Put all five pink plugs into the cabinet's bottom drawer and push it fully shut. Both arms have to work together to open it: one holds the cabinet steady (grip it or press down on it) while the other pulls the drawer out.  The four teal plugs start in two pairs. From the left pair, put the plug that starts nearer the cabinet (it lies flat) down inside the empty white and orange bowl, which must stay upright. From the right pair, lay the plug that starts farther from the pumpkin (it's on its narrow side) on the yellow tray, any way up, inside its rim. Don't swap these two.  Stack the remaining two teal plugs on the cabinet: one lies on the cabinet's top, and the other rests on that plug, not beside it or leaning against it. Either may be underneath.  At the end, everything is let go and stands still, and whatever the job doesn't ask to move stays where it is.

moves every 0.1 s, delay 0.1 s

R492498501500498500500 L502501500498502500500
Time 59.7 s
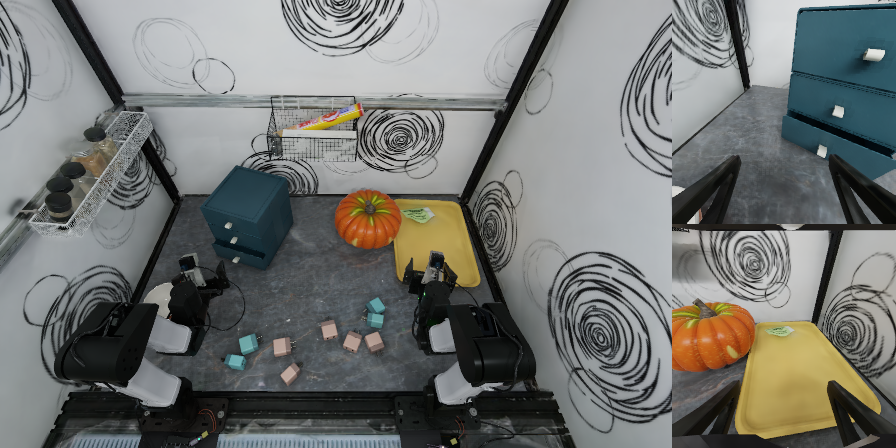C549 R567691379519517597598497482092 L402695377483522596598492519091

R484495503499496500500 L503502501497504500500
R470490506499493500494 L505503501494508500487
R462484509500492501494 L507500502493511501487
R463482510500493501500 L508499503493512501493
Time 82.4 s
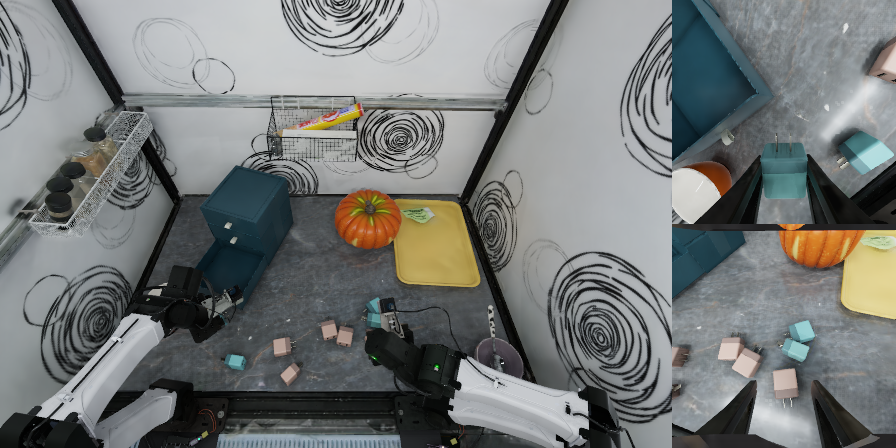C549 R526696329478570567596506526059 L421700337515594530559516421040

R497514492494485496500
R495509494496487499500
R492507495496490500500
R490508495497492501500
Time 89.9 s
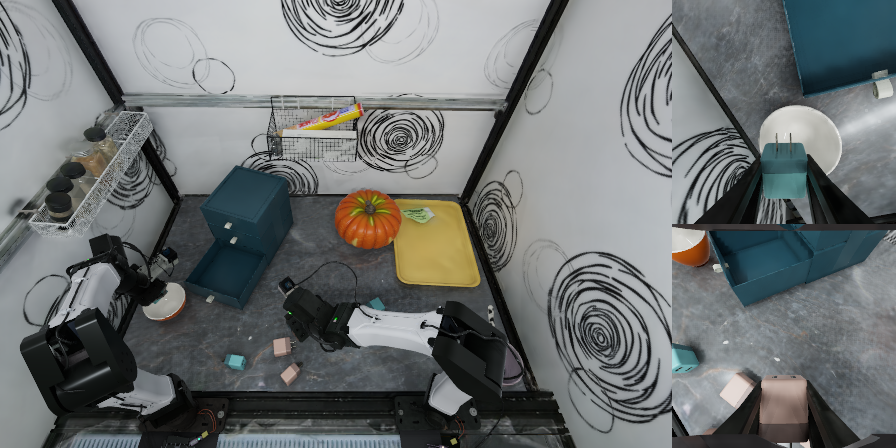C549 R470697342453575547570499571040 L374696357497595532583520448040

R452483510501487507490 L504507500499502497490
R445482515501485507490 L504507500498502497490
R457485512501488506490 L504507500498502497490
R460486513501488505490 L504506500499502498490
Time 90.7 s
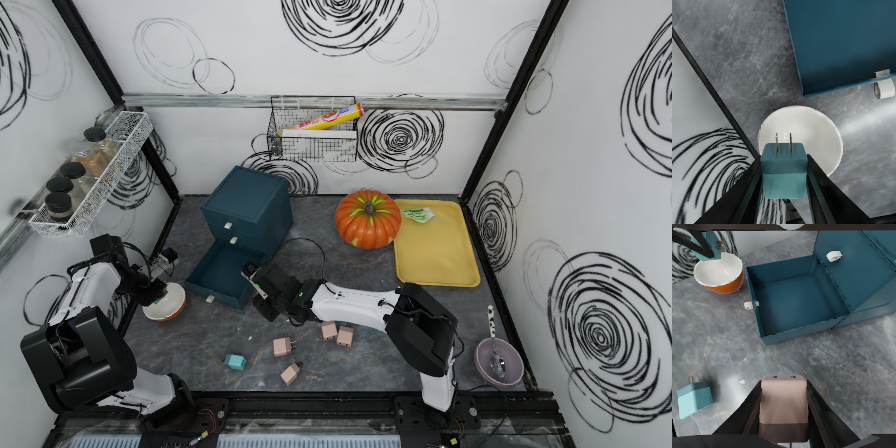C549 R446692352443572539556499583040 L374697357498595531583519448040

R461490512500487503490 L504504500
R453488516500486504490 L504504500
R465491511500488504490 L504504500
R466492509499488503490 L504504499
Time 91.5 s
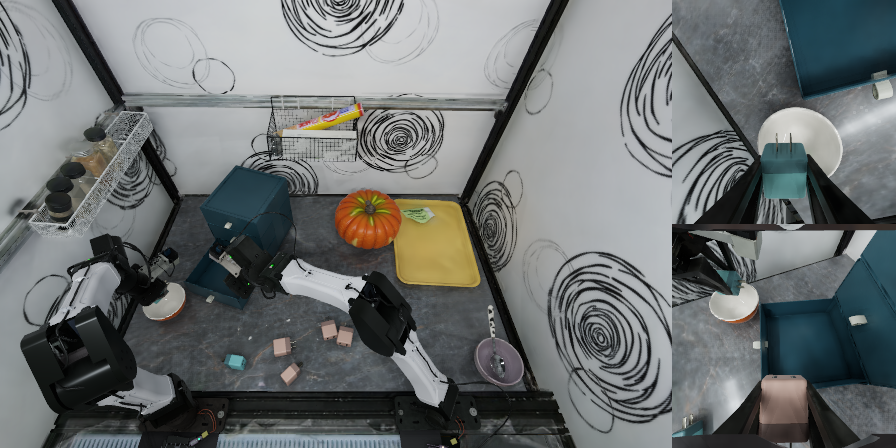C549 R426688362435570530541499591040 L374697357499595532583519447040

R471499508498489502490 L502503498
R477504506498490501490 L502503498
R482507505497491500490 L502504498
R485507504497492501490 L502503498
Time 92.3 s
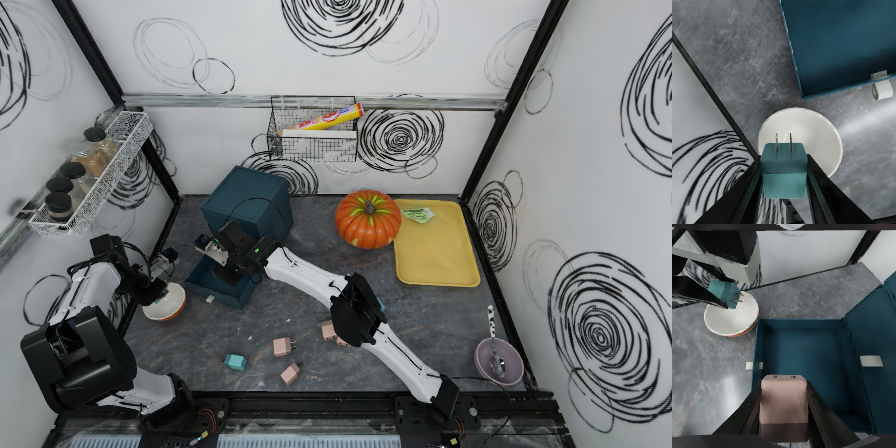C549 R416689369434572523532499595040 L374697357499595532583519447041

R494508501498497502490 L502504498
R493508501498497503490 L502503498
R493506501498497503490 L502502498
R492502501498497504490 L501501499
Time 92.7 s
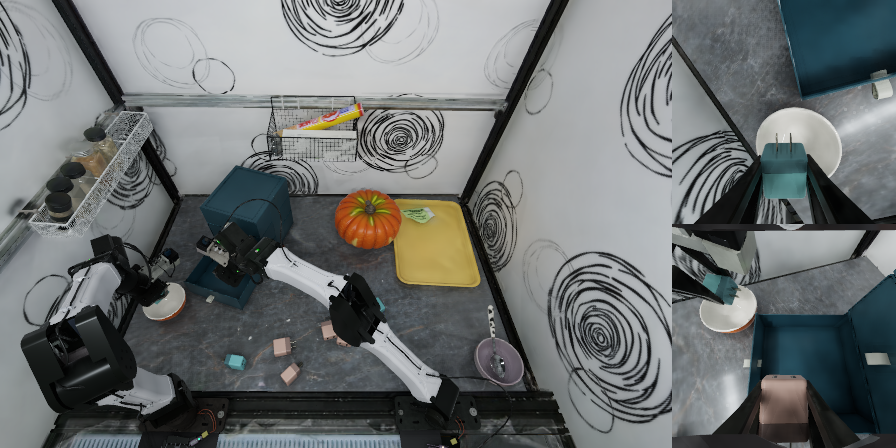C549 R416692369436573523532499595040 L375698357499595531583518447041

R492500500498497504490
R491499500499496504490
R491498499499496504490
R491498499499496504490
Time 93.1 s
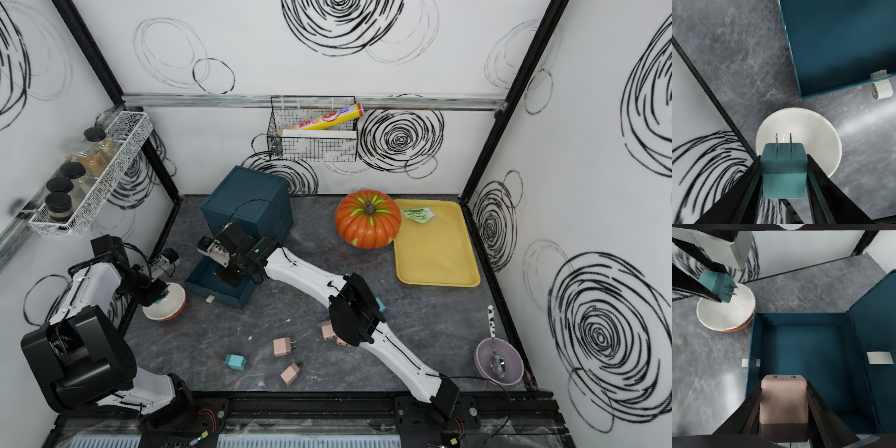C549 R417692370436574522532499595040 L375698357499595531583518447041

R492499499499497504490
R492499499499497505490
R492499499499497505490
R492500499499497504490
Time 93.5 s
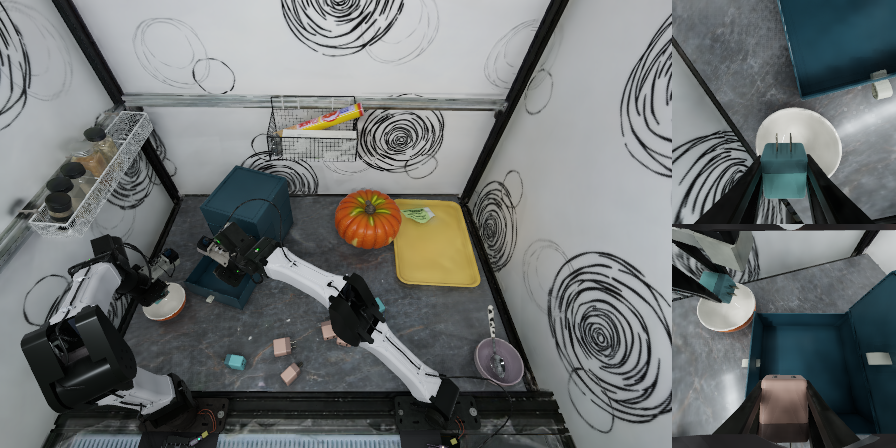C549 R417693369436574522532499595040 L375698357499595531583518447041

R491496499499497505490
R491495500499497505490
R491495500499497505490
R491495500499497505490
R491497499499497505490
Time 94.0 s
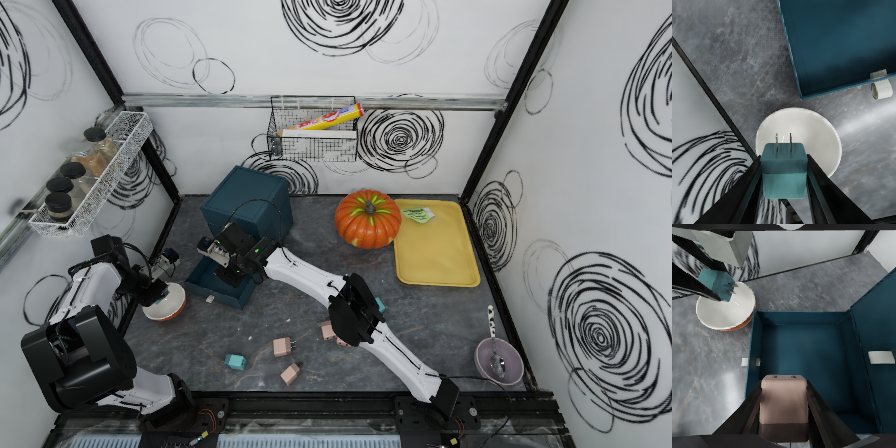C549 R417693369436574522532499595040 L375698357499595531583518447041

R491498499499497505490
R492498500499497504490
R492498500499497504490
R493498500500498504490
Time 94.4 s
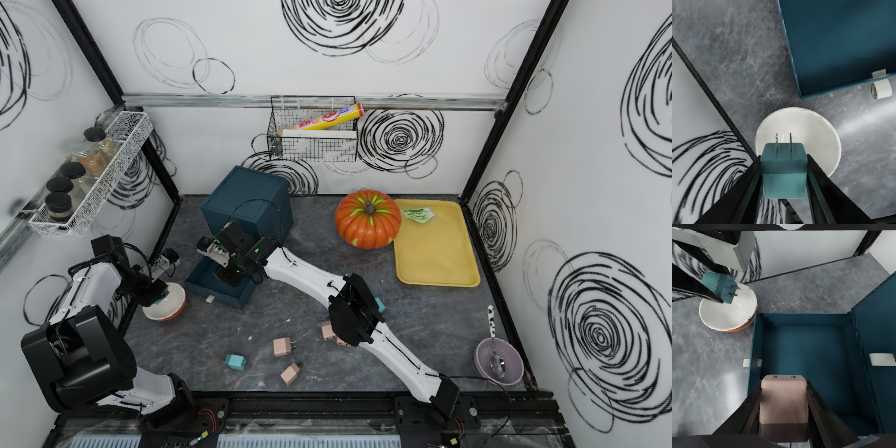C549 R416692369436573521532500595040 L375698357500595531583518447041

R494499500499498504490
R495499500499498503490
R495499500500498503490
R494498500500498504490
R494499500500498504490
R494499500500498503490
R494498499500498504490
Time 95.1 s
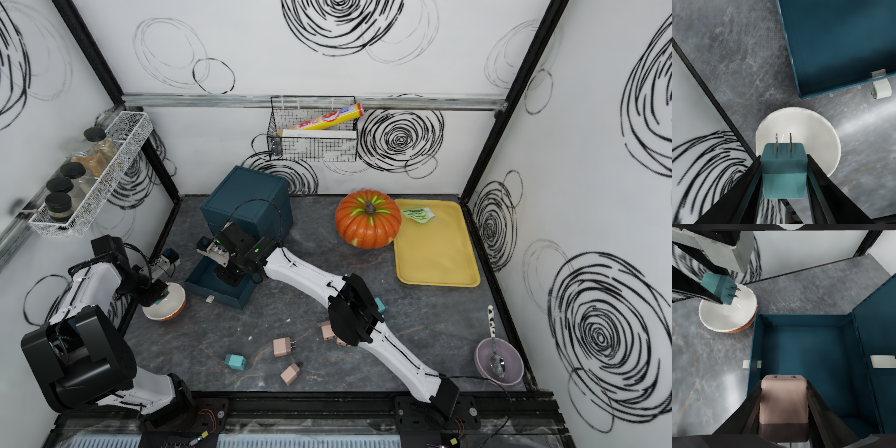C549 R416693369435573521531500595040 L375698357500595531583518447041

R494497500500498504490
R494497500500498504490
R494495500500498504490
R494495500500498504490
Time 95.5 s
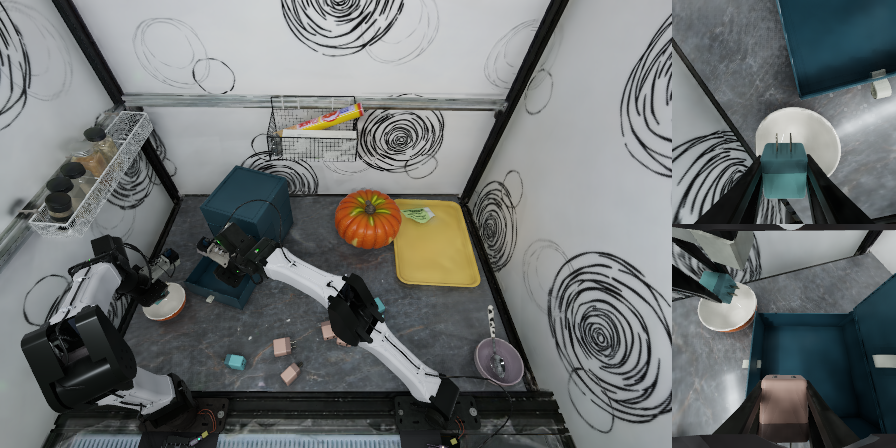C549 R416693369436573521531500595040 L375698357500595531583518447041

R495502501499498503490
R495509501499498502490
R495523501497498500490 L504506500498501498490
R495537502496498498490 L507513500496502497490
R495542501496498497490 L507525499491502495490
R495538501496498498490 L507534499488501494490
R494521500498498500490 L505534500488501494490
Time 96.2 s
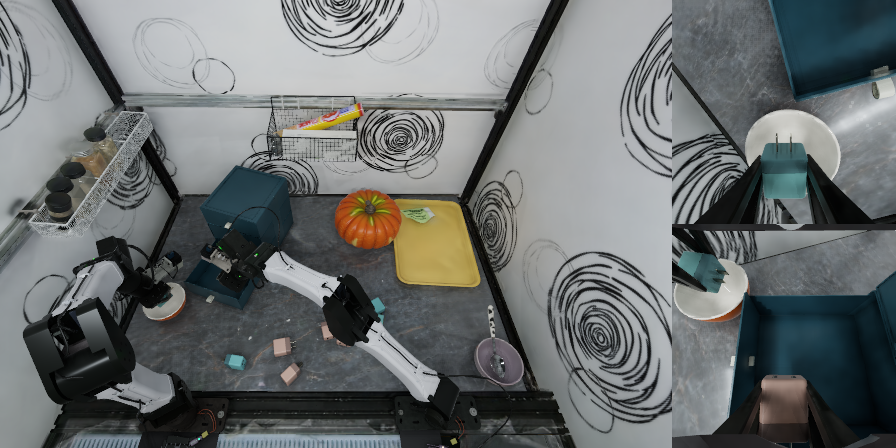C549 R417705370440578518532502595040 L376703356504597525583511445041

R493508501499498502490 L502528501491501495490
R493498501500498504490 L499515504495500497490
R493497501500498504490 L496507507498500499490
R494498500499498503514 L496500508
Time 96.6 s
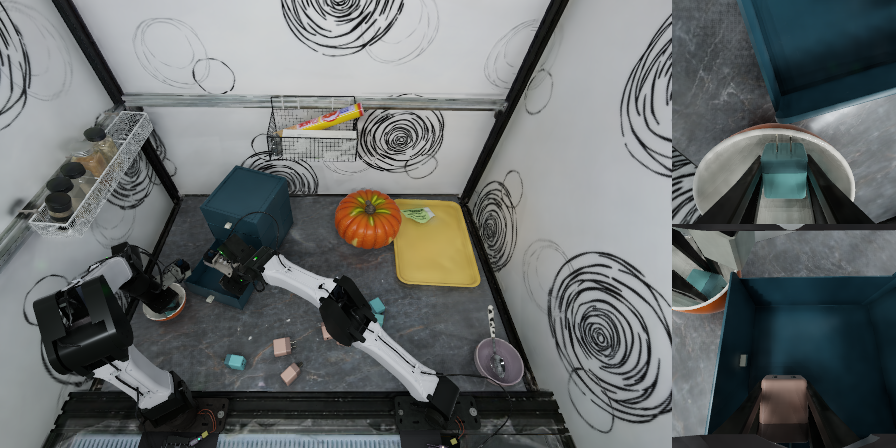C549 R417709370441579517532503595040 L378714355511599513583499444040

R494498500500498503509 L497499506
R494490500500498504508 L498498504500500501514
R496484499500498505500 L498498504501500501509
R495469496502498507500 L498493504502500502508
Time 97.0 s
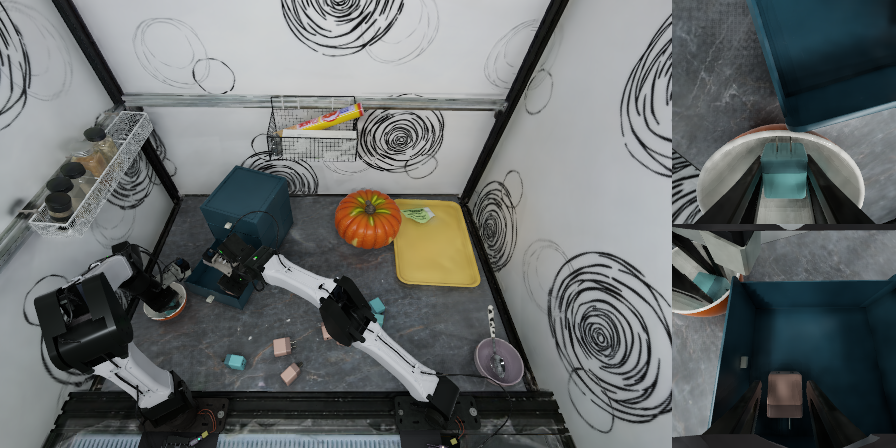C549 R416709370441579518532503595049 L377714356511599513583498444046

R494455493503497509500 L498487504504500503500
R493444493504497510500 L498483504506500503500
R498430488506496512500 L502465504511498506500
R506425483507495512500 L506448504515496509500
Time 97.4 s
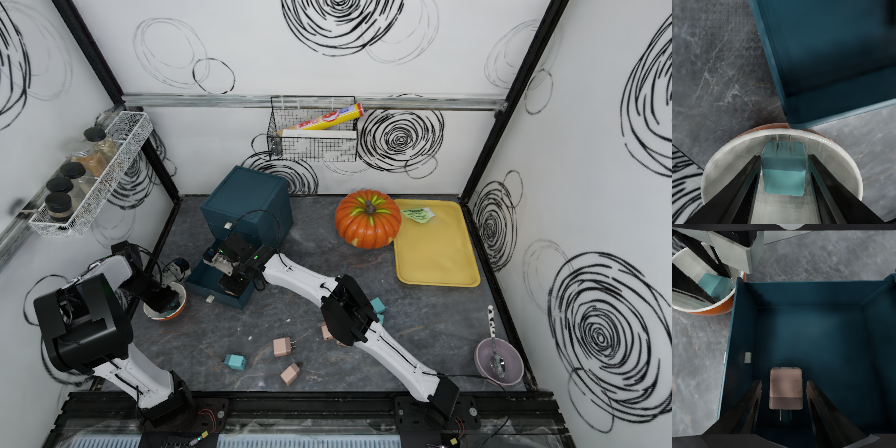C549 R417705369440578518532503595049 L377713356510598514583500444049

R519440481506495509500 L517445504513490508500
R524453484506495508500 L525452504508486506500
R522468488506495506500 L525469499502483503500
R525480491505496504500 L523479497498481501507
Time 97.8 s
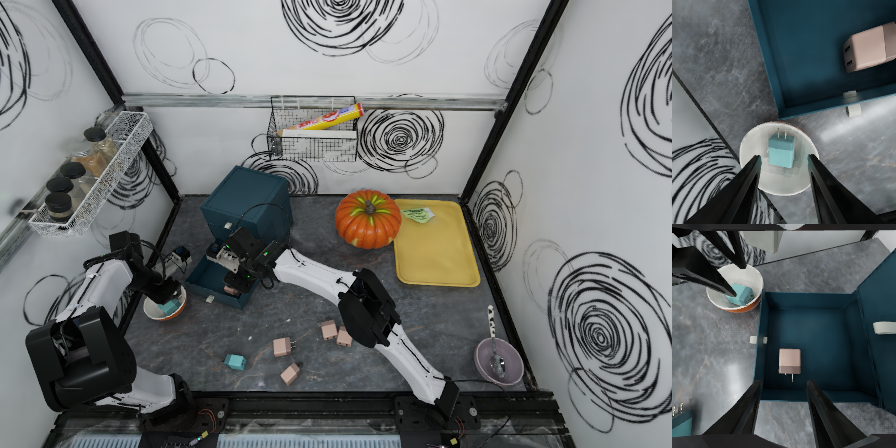C549 R426693363439577519530500596049 L384698358503596528585512448049

R529484493505496504500 L519479498498479501507
R536485494504497503500 L520476501499478501500
R523478498505497505500 L511477502501482502500
R520475498505497506500 L511477502501482502500
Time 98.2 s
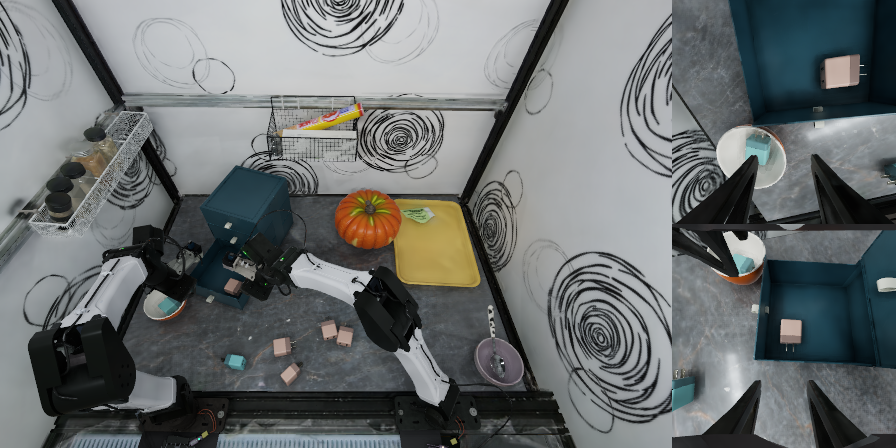C549 R439695360443580518528498596049 L394695357502597523591508460055

R523478495505497505500 L513477501501481501500
R534485490504497502500 L518475502501480501500
R525484494504497503500 L513478503501484501500
R525482495505497504500 L513478502501482501507
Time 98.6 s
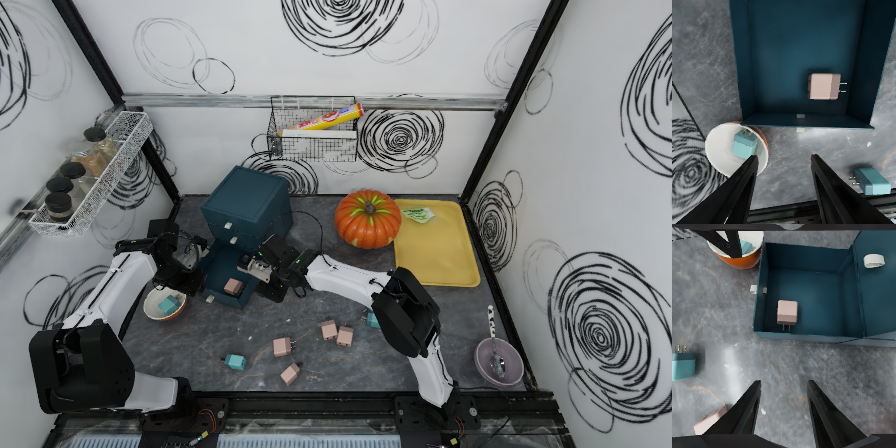C549 R449694358445581519528496596049 L401691358500598521596506472055

R528484495505497503500 L515478501501481501507
R536489491504497501500 L521478502500480501500
R526486495504497502500 L515482502500484501500
R526487495504497502500 L513485502500483501500
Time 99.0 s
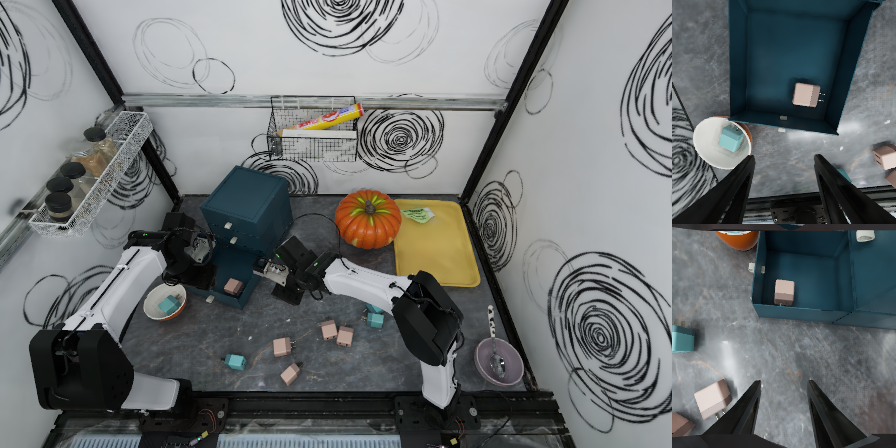C549 R460694356447582521527493596049 L409686358500598520599503484062

R529490493503497501500 L515487502499481501500
R539494490503497500500 L520486503499480501500
R528492492503497501500 L515487504501484501500
R528492491503497501500 L514490503501482501500
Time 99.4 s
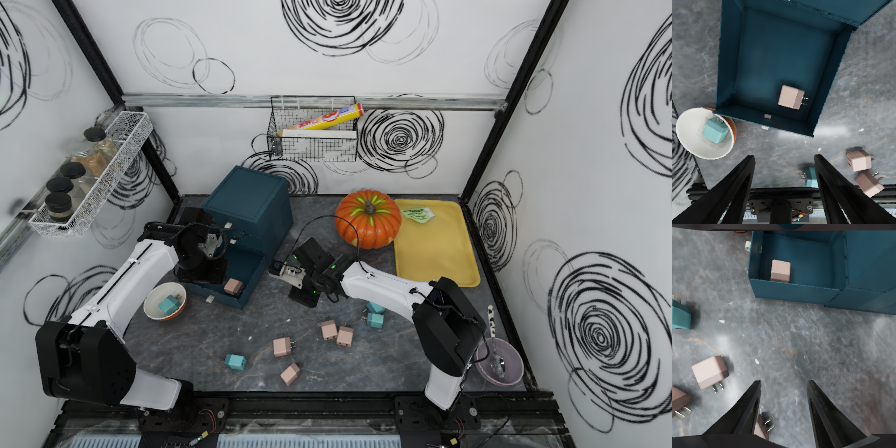C549 R471693355449583523527490596049 L417684358500598518600501496062

R530493490502497500500 L516492502500481501500
R539497488502497498500 L522491505501480501500
R530495491501497500500 L516492505502484501500
R530496489501497499500 L515493505502482501500
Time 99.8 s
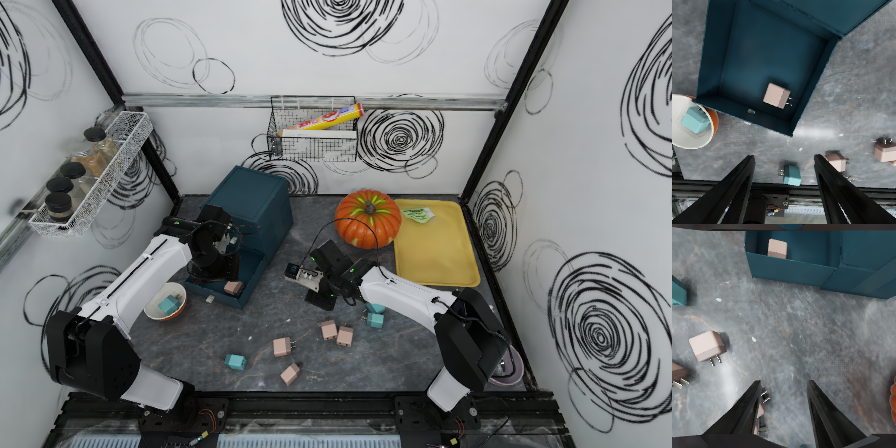C549 R482693353452584525527487596049 L426683358500599516600498510062

R532498487501496499500 L517494505502481500500
R541501484501496498500 L523495507502479500500
R530499487500496499500 L517495506502483501500
R529498487500496499500 L517495507503482501500
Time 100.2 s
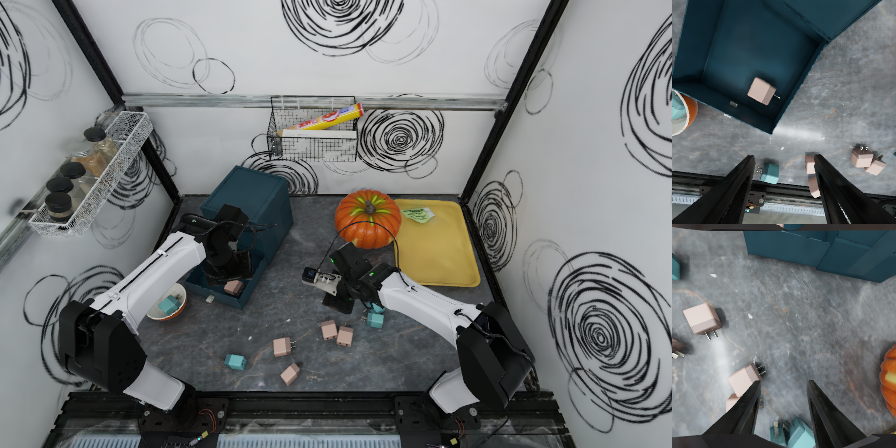C549 R494693351455585527526484595049 L434683359501599514597496523062

R531500486500496498500 L518495507503481500500
R540503484500497497500 L523495508503480500500
R530501486500497498500 L517495507503484501500
R529501486500496499500 L517496507503483501500
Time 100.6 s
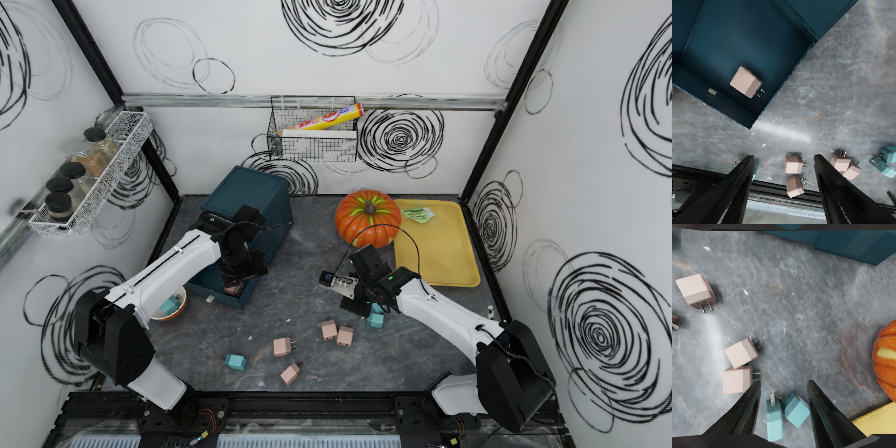C549 R506693350459586529526481595049 L442684359502599514593493537062

R532503485499495498500 L519496507503481500500
R538505483499496498500 L523496508504480500500
R528503484499496499500 L518496507504484501500
R520506484498495499500 L513499507504485501500
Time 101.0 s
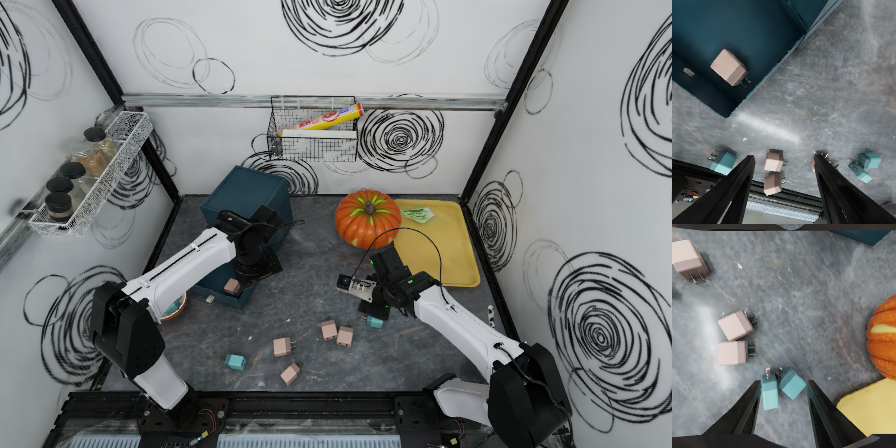C549 R518693348462588530526479594049 L451684359502599513587491549062

R516509486497494499500 L509501508504486501500
R516511487496495499500 L509502509505487502500
R513509487496496500500 L509501510505489502500
R509506488497496501500 L508500511506491502500
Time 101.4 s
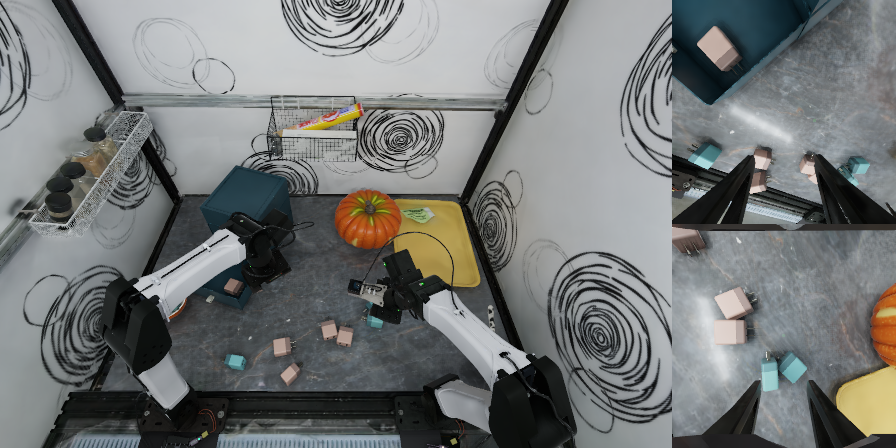C549 R525696346465589529525479595049 L455687359502599512581491558062

R505504489498496502500 L504497511506492502500
R501506490497496502500 L501499511506494502500
R499508490496497502500 L499501510505496502500
R497510491496497502500 L498503509505497503500
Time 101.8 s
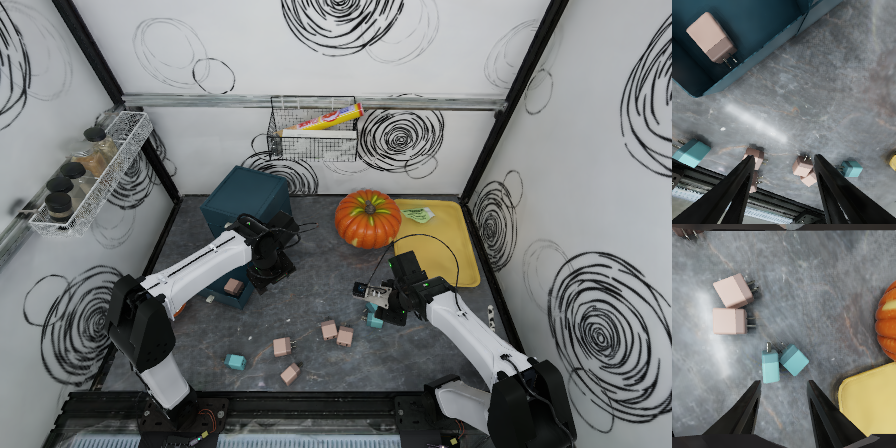C549 R527697345467590528523479595049 L458688359503599513577489562062

R498512491495498502500 L497507508504497504500
R497511492495498502500 L496508506503497504500
R497507494496498503500 L495506505503498504500
R496504495498498503500 L495503505503498504500
